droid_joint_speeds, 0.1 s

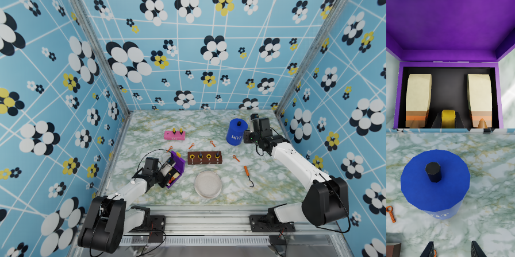R joints 14 82 63 -27 10 9, 397 -235 188, 71 1 -70, 1 -100 0, 37. L joints -10 68 19 -9 18 27, 235 209 21, 43 -39 -82, -67 -74 0, 12. Camera -116 65 884, 62 0 -78, 0 -100 -1

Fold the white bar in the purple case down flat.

[0.00, 0.00, 0.00, 0.00, 0.00, 0.00, 0.60, 0.05, 0.05, 0.05, -0.10, 0.06, 0.09, 0.72]
